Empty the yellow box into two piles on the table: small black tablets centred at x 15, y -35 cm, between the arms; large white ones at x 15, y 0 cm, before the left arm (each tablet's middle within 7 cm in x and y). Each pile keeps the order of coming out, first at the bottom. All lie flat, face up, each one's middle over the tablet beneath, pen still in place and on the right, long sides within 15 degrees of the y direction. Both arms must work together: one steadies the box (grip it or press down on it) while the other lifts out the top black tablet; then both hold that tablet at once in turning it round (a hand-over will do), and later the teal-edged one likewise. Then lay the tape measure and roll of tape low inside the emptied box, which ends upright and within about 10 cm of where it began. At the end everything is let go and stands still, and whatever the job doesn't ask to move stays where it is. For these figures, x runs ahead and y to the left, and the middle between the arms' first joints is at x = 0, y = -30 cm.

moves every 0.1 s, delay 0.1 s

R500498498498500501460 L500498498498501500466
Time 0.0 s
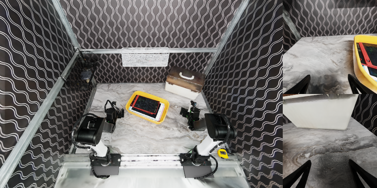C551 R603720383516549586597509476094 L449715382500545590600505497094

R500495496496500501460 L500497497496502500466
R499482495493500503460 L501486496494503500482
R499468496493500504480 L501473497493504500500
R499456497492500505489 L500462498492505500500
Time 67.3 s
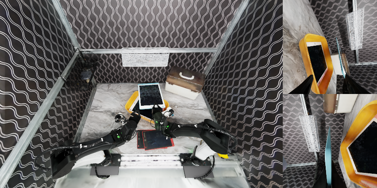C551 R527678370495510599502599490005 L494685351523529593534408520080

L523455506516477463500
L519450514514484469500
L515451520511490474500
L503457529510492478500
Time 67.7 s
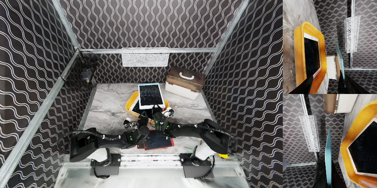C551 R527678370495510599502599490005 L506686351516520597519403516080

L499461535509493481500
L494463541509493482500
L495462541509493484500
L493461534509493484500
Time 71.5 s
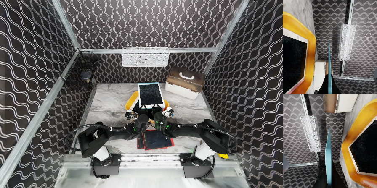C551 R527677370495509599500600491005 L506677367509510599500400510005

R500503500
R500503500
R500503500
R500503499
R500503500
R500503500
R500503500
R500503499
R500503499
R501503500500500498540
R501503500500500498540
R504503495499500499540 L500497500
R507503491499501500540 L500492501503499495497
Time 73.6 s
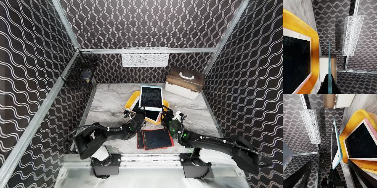C551 R540676355471512595502599488088 L504682368525515596508401514005

R515519488498472501500 L496490496505531492497
R512518487499472502500 L498489494505532493497
R510515486501473502500 L500487492506532493497
R509511486503473502500 L502483491507532492497
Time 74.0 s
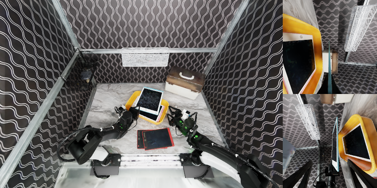C551 R551679355454511588502599489088 L497686370546518587509402516005

R508507484506473502500 L505479491509533492497
R508501484509473502500 L507479491509534492497
R509497484512474502500 L508482491509536493497
R510494484514475501500 L507484492508536494497
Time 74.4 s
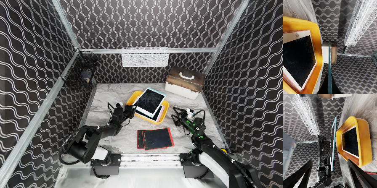C551 R559681355439508579503600492088 L492687372566516574508401514005

R509496486513475501500 L507481494509537494497
R506495488514475501500 L505477495510538493497
R499496491511473502500 L502479498510536494497
R493494494510472503500 L499484499509534495497
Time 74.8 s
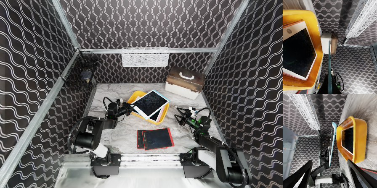C551 R565686356426504567501600495088 L490686374584511552506401512005

R491492502508470504500 L498488502507526496497
R492495507506470503500 L498491504506518497497
R495498509504476502500 L500494499505511498497
R497499507502482502500 L501495496503508499497
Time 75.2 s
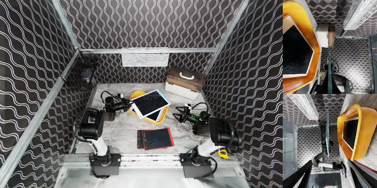C551 R563688361411499545497600495088 L488684378594506535504400506005

R498500505501491501500 L502497495502505499497
R498502507498498501500 L501497497502504500497
R492503513497502502500 L501498499502503500497
R487503521496503501500 L501498499
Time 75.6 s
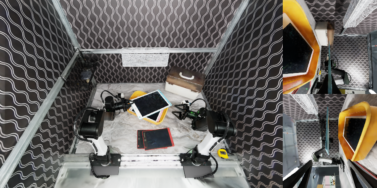C551 R562687364407498536497600498088 L489683377595505531504400504005

R479503529496503501500
R477504534496504501500
R477506534495504501500
R478507533495504501500
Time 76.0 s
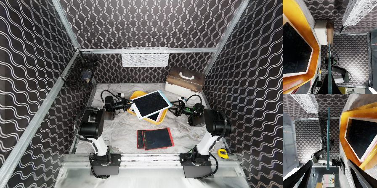C551 R555686371406498533497600499088 L489683377596505529504400503005

R484505526496504501500
R488505519497503501500
R496506511497503501500
R499506507496503501500
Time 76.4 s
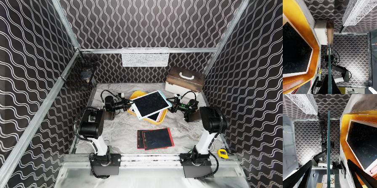C551 R548685378406498533497600499088 L489683377596505529504400503005

R501506505496503501500
R502506504497503501500
R501505504497502501500
R501505504497502501500
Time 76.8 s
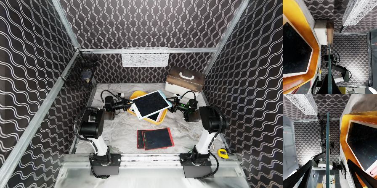C551 R548686378406498533497600498088 L489683377596505529504400503005

R501504503498502501500
R501501502
hold
hold
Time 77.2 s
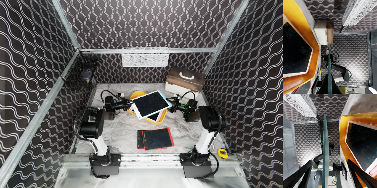C551 R548687379406498535497600496088 L489683377596505529504400503005

hold
hold
R500501499500500500460
R500501499500500500460
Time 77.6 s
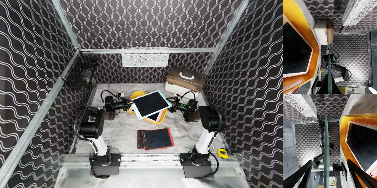C551 R548687379406498535496600497079 L489683377596505529504400503005

R500501499499500500460
R500501499499500500460
R500501499499500500460
R500502499499500499480
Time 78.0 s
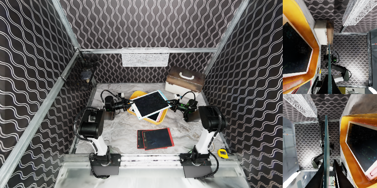C551 R549686379407497535496600497013 L489683377596505529504400503005

R500504499 L500496500
R500504499 L500496500
R500504499 L500496500
R500503499 L500496500
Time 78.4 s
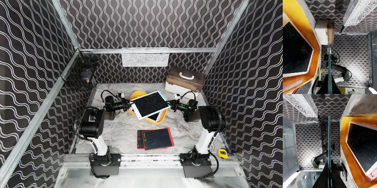C551 R549686379407497536496600497005 L489684377596505529504400504005

R500503499 L500496500
R500503499 L500496500
R500503499 L500496500
R500503499 L500496500
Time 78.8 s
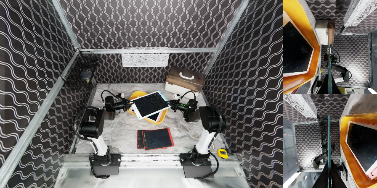C551 R549686379407498536496600496005 L489684377596505529504400505005

R500503499 L500496500
R500503499 L500496500
R500503499 L500496500
R500503499 L500496500502500500540
R500503499 L500496500502500500540
L496497499501498500540
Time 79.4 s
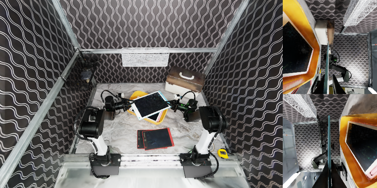C551 R549687379407499536497600495005 L489683377596504529504400503030

R500498500 L491504498497496500517
R500499499501502500496 L476506497495489500511
R501500498500504499496 L462510496492483500500
R501501488500508496496 L451502500489473501500
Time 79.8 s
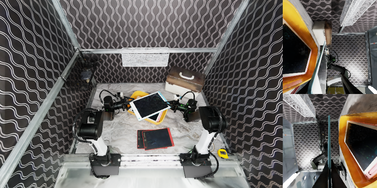C551 R548688378406500535498600495005 L486680376595503532503400501060

R502499481500513492496 L449492506489465502500
R504497471500517489496 L458481510493465508500
R505500466499519486495 L465479513496467514500
R506512465496521485495 L475491516499477523500
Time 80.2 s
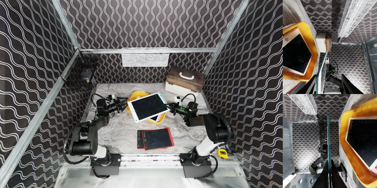C551 R545680367410501543503600503006 L475672373582508556505400507061

R505522466493521484495 L482501518502486531500
R499519473493521487496 L490518514500497536500
R491493478503519491496 L497549505490504539500
R483479486509519496496 L501563499484510541500
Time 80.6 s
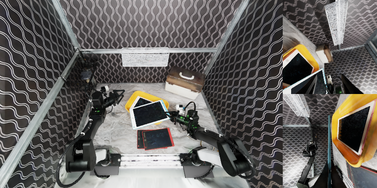C551 R544688355418519555518598493005 L470658380571514569529405490061

R478476490509519499496 L504564496483515542500
R475478492508519501496 L504561493483520542500
R475475492508520504496 L503558489483524542500
R474470493508521506496 L502556485483529540500
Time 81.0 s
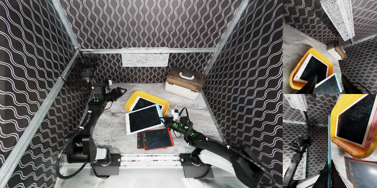C551 R532690345424525560529596496005 L471661385566540563562423485061

R472466493508522509496 L502554482482533539500
R465463492508522511496 L502552479481536535500
R458454490508522514496 L503550478480538533500
R449451488508520517496 L503546478479536528500
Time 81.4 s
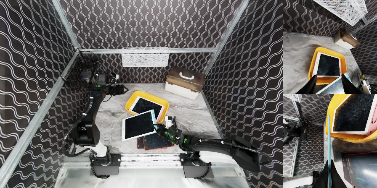C551 R520695334432533565542591497005 L471664390561564547579449466061

R441450486507517520496 L504542479480534523500
R436457490505513521496 L504538482481525516500
R435466493502510522496 L504534485483517511500
R436475500501508521496 L503533481482511507500
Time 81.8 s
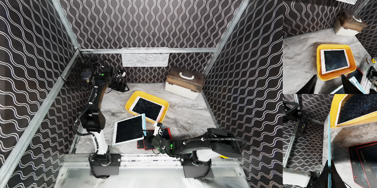C551 R500696325436532570546589502005 L473666395556577532577467446061

R436482502500506520496 L502532479482507504500
R437485503500505519496 L502532477482505503500
R438491502499504516496 L502532477482504503500
R445495500499503515496 L503532479482504502500
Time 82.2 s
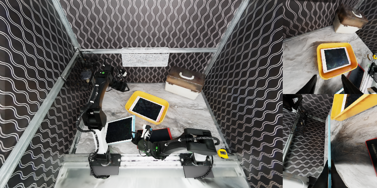C551 R481700324436529571543590501005 L473666395555578529576469442061

R452499499499503512496 L503532479482503502500
R465502498499503511496 L503528481484503502500
R474504498499503509496 L502519482487502501500
R482507497499502507496 L500511484491501501500
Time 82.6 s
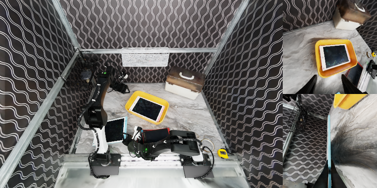C551 R467704324435525571537593501005 L473671394554581521575465443061

R485510497499502506496 L499506488493500500500
R489510497499502504496 L499504492495500500500
R491510497 L500501496
R494507498 L500500499
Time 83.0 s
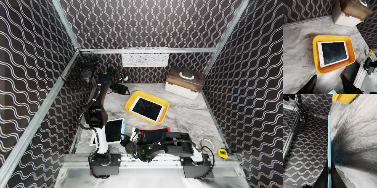C551 R463707323434522572533595501005 L473673390554583515574462445061

R496505498
R497504498 L500500502
R497504499 L500500502
R497504499 L500499502
R497504498 L500499502
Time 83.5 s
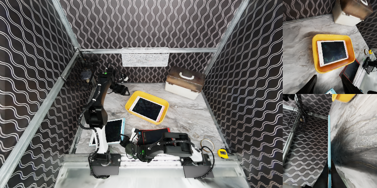C551 R463707323434522572532595500005 L473674390553583514574462445061

R498504499 L500499502
R499504499 L501499502
R500503500 L501498502
R500503500 L501498501
